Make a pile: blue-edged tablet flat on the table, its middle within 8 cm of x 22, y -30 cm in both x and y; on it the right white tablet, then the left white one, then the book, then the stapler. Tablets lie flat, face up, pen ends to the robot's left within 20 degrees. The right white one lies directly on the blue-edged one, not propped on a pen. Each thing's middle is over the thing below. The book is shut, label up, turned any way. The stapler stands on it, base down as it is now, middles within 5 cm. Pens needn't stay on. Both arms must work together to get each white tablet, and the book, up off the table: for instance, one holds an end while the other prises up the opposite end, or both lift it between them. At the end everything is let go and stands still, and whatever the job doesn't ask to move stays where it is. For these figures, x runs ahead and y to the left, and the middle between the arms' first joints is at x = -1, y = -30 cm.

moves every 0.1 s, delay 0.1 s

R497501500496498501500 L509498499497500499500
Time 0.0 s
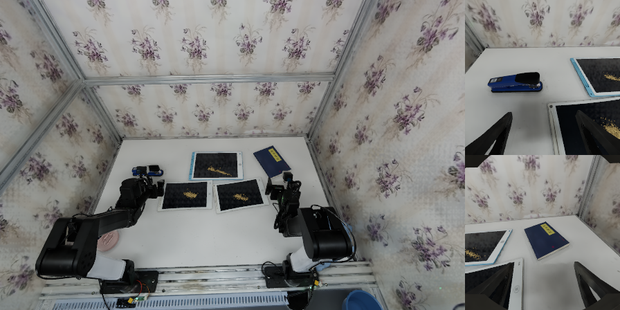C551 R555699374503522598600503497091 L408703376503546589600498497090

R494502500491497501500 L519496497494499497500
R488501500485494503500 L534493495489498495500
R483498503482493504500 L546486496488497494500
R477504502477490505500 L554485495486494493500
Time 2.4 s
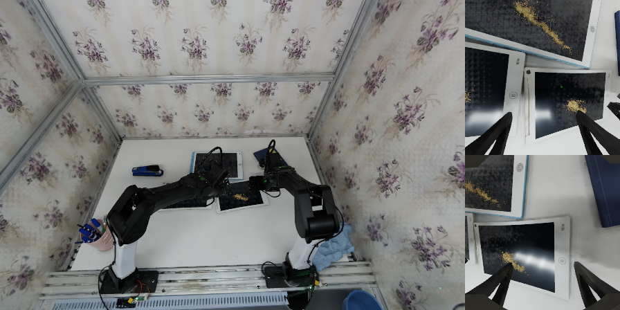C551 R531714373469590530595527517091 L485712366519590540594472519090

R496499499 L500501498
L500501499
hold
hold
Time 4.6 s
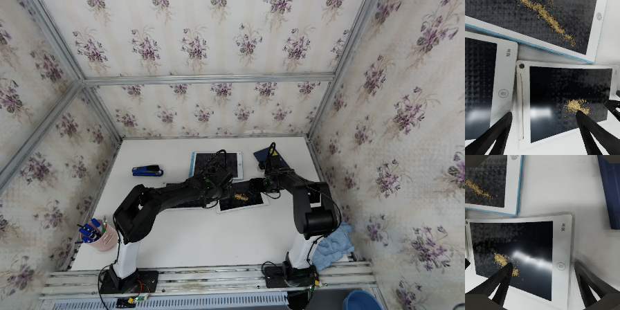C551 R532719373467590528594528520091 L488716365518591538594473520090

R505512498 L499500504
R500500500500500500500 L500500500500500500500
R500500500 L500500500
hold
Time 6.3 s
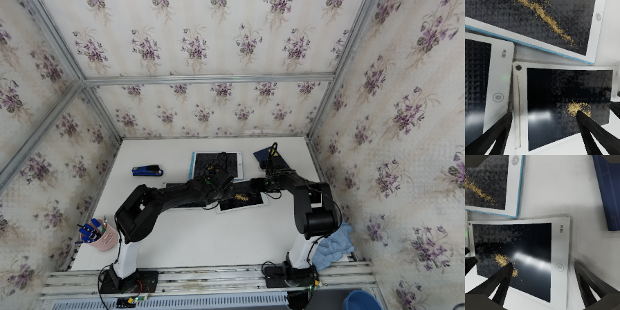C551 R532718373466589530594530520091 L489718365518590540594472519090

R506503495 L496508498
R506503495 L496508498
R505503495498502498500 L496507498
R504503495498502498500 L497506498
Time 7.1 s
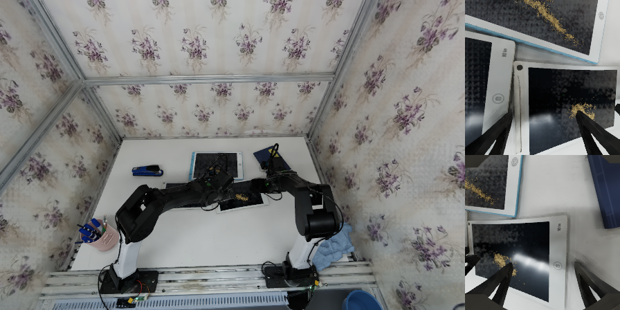C551 R533719373466588532594529519091 L489719365517589542594473519090

R501502497 L499504497
R501502498 L499504497
R501502498 L499504497
R500502499 L499504497
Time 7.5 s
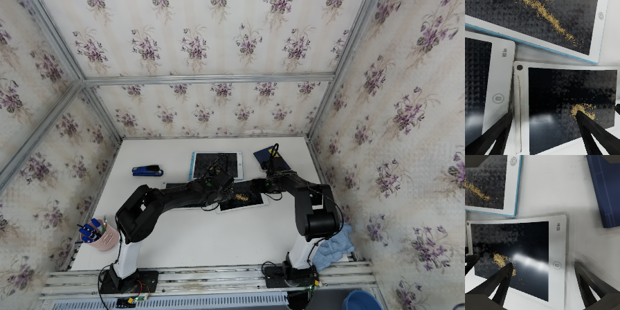C551 R533719373466589532594529519091 L489719365517589542595473519090

R500501499 L499504497
R496501498499501500500 L500502498498501499500
R493501497499502501500 L501501500498502498500
R488501497498502502500 L507500501499502497500
R484500496499501503500 L512500501499502497500
R484500496499500504500 L512500501499502496500
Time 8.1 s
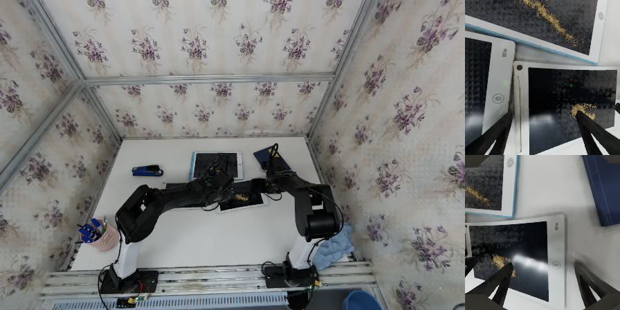C551 R533719373469589533595527516091 L489719365517589542594473519090

R482499495499499505500 L514499502499502496500
R479498495498498506500 L515498503498502496500
R477498494498497507500 L518498503499502496500
R475497494499497507500 L518497502498502495500
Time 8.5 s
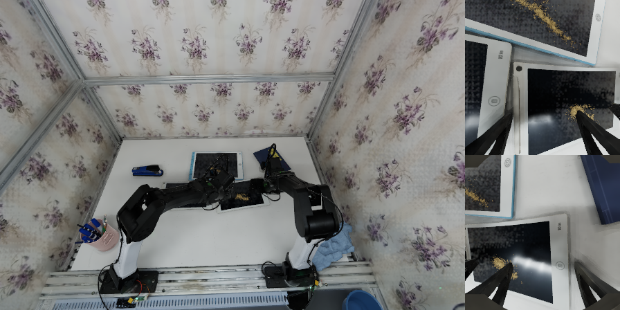C551 R532719373471590533596526513091 L490719367518589543594472518090

R474496495499497508500 L517497500498501495500
R472496494499496509500 L520496501499501495500
R472495494499495509500 L520496501499502495500
R472495494499494510500 L519496501500502494500
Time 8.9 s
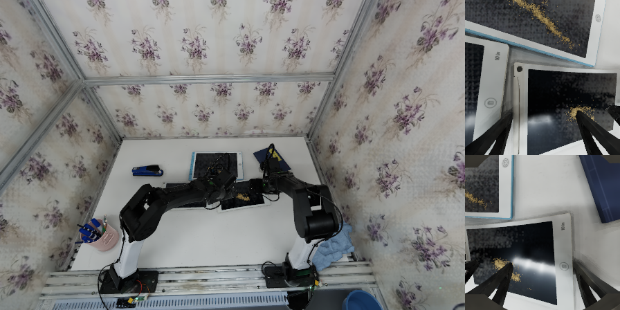C551 R532719373473590534596524511091 L491720367516589542594474520090

R472495494499494510500 L519495501500502493500
R472495493499493510500 L519495501500502493500
R472495493499493510500 L519495501500503493500
R472495493499493511500 L519495501500503493500
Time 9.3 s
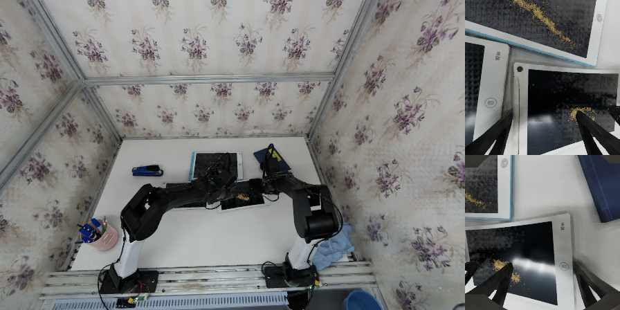C551 R532719373474590534597524510091 L491720367515589542595474520090

R472495493499493511500 L519495501500503493500
R473495494499493511500 L519495501500503493500
R473495493498493511500 L519495501500503493500
R473488493501494511500 L519485500503502493500
R473481492504495512500 L519474499506501494500
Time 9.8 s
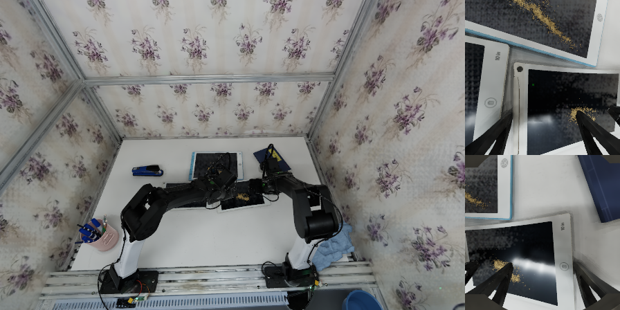C551 R532719373475590534597523510091 L491720367515589542595475520090

R473470492504495512500 L519458499505501494500
R474459496504494511500 L520441499505501493500
R475447504506493511500 L522429502505502490500
R475438511508493511500 L522422503506502489500
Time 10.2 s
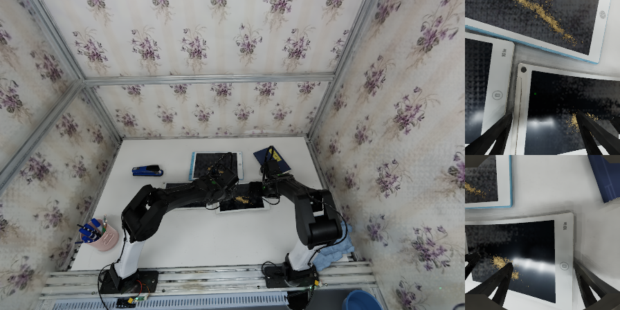C551 R532717366475592530597524507091 L490717366510591541596480521090

R474445515510493511500 L521432502506502488500
R468451524510494511500 L515438511506503487500
R462458530509495511500 L509446519506505487500
R455461541509496511500 L502451531505506487500
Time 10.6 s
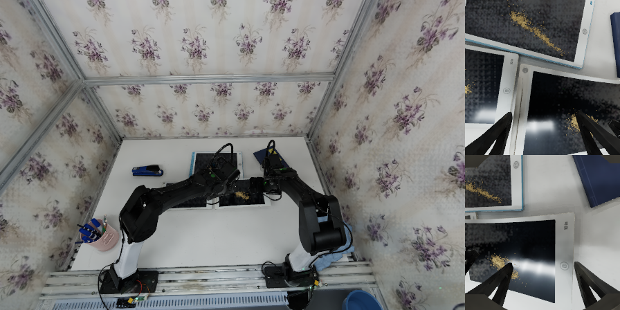C551 R531708367475592531597524507091 L490708367509590542596481522090

R451468548509497511500 L500454538505508486500
R452475547508497511500 L501457539505509486500
R453479546507498510500 L501464538505510487500
R455479547507499510500 L502472536504512489500
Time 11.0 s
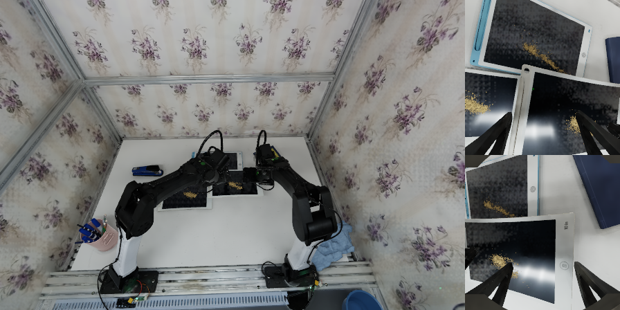C551 R524703376475591532597525506091 L482703377510590543595478523090

R455478548508499510500 L503480533503512490500
R454478549509499510500 L501487534502512491500
R453479549509499509500 L500490534502512492500
R454480548510499509500 L501489533502513492500
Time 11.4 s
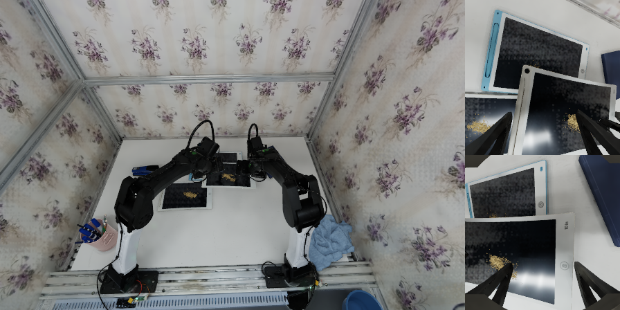C551 R516704387476592532597525501091 L475701390514589544595476519090

R453482549510499509500 L500490533502513492500
R453485548510499509500 L499492532502513492500
R454485548510499509500 L499493529501513492500
R456488543509498509500 L502495525501512492500
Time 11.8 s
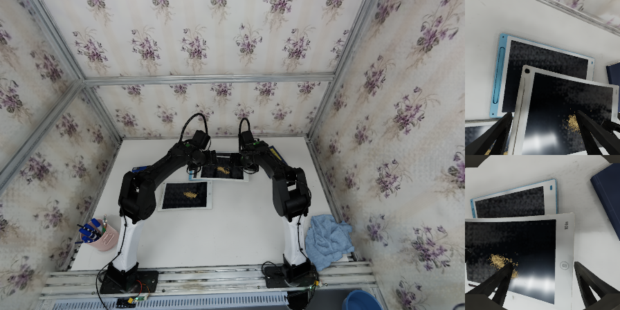C551 R509705398478592533597524498091 L467703403516588544596475515090

R460489538509498509500 L505496519501512492500
R463488534509498509500 L508495513501511493500
R466487530509497509500 L511493510501511493500
R467485528510497509500 L512490508501509493500
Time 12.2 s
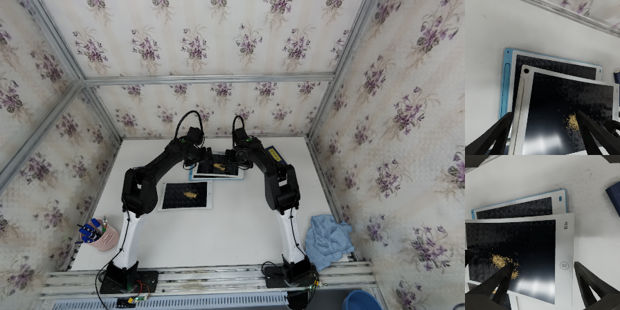C551 R504708405479592533597524495091 L462707410519589543596474512090

R469486525510496509500 L513491505501509493500
R470486522510496509500 L514492502501508493500
R470488522510495509500 L514493501501508493500
R470488522511495509500 L515493502501507493500
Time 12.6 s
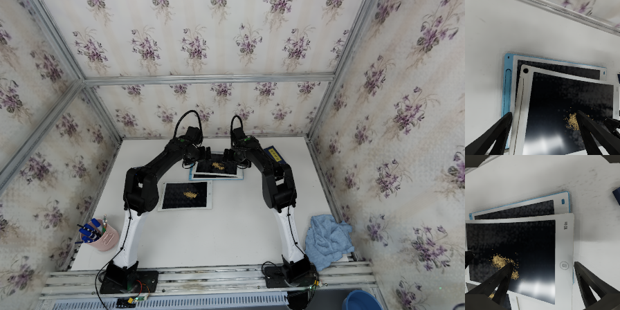C551 R503710407479592533597524493091 L461709412520589542596474510090

R470488524511495509500 L514494503502507492500
R470486524512495509500 L514493504502506492500
R470484525512495509500 L514490504502506492500
R471481524513495509500 L515490502502506493500
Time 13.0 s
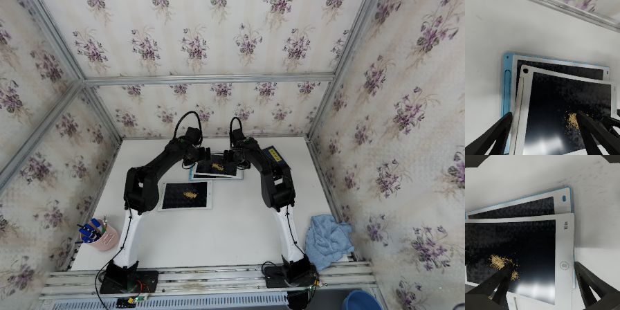C551 R502713407480593532597524493091 L461711413520589541596474509090

R472479524513495509500 L515489501502506493500
R472478523513495510500 L516487501502506493500
R472478523513495510500 L516486501502506493500
R472478523512495510500 L516486500502506493500
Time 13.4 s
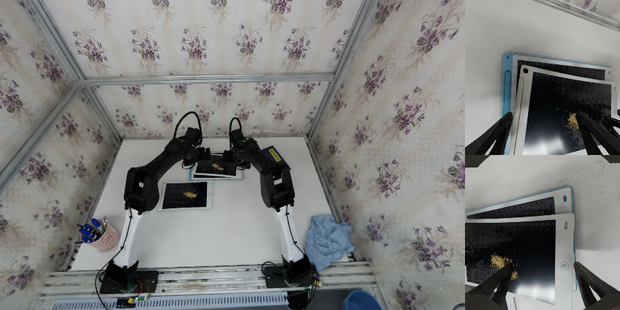C551 R502713407480592532597524493091 L460712413520589541596474509090

R473479522512495509500 L516486500502505493500
R475481519511495509500 L517488499502505493500
R477486514509495508500 L519489498501505493500
R478489510507495507500 L520488497501505493500
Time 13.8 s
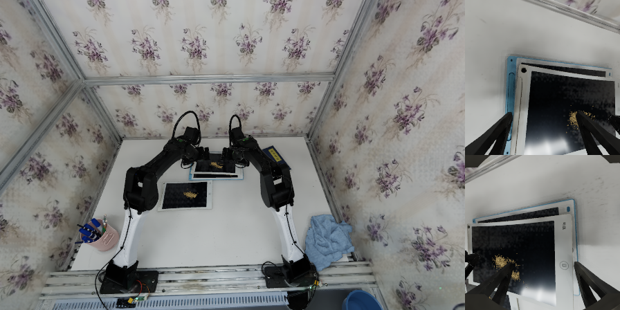C551 R501711410478591536596526494091 L459712414520589541596474508090

R479489509507495507500 L521488497501505493500
R479489509507495507500 L521489497501505493500
R479489509506495507500 L521489497501505493500
R479489509506495507500 L521489496501505493500
R479489509506495507500 L521489496501505493500
R479490508506495507500 L521490496501505493500
R479490508506495507500 L521489496501505493500
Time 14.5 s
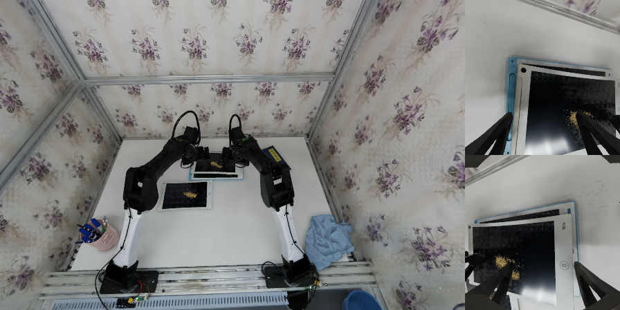C551 R500710411478590537596526494091 L459711414520589542596474508090

R479490508506495507500 L521490496501505493500
R479499509506495507500 L521498497501505493500
R479508509506494507500 L521507497501504493500
R479512510506494507500 L521511497501504493500
R479516509505493507500 L521515495500503493500
R480512508505493507500 L521510496501503493500
R480508508505493507500 L522507497501503493500
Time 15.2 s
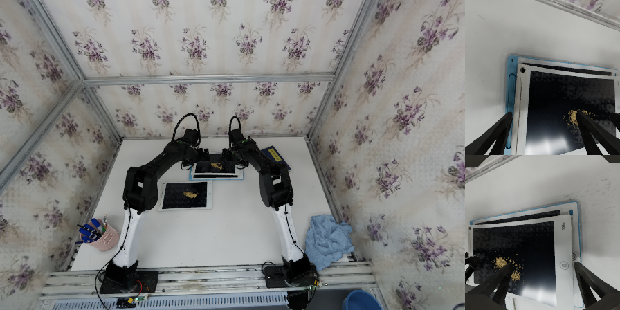C551 R500714412478590538596526495091 L458715414520588542596474509090

R497503504502494504500 L506503497498505496500
R514501502498495501500 L491501496495508499500
R519498500498495501500 L485497495495508499500
R524494501499497501500 L480494495496505500500
